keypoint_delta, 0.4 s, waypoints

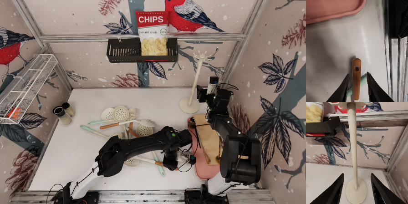R 271 608 609, -15 10 98, 99 2 15, 59. L 95 827 263, 13 97 -21, -25 -18 -95, 36. Camera 874, 0 77 64, 100 0 0

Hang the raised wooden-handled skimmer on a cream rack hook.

R500500500496500500505499501 L501520496502499496506500504
